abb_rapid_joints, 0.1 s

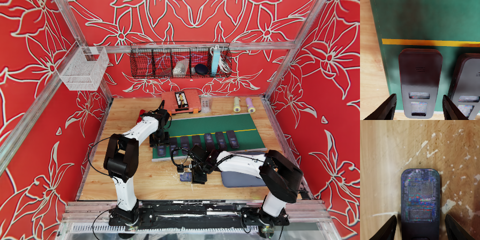R joints 55 102 58 -30 -12 -33, 182 13 19, -1 36 -93, 100 0 -1, 67. L joints -19 111 84 -63 0 -25, 339 186 58, -1 0 -100, 11 -99 0, 61. Camera -99 63 864, 61 2 -79, 0 -100 -2
T_ROB_R: MoveAbsJ [55.5,102.2,58.5,-29.7,-11.7,-33.5], vmax, fine, tool0;
T_ROB_R: g_MoveTo 66.5;
T_ROB_L: MoveAbsJ [-19.2,111.3,83.6,-62.6,-0.4,-25.1], vmax, fine, tool0;
T_ROB_L: g_MoveTo 61.0;

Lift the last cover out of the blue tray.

T_ROB_R: MoveAbsJ [55.6,101.4,58.2,-31.1,-11.2,-32.5], vmax, fine, tool0;
T_ROB_R: g_MoveTo 67.6;
T_ROB_L: MoveAbsJ [-20.8,108.6,89.4,-69.6,2.0,-26.2], vmax, fine, tool0;
T_ROB_L: g_MoveTo 62.1;
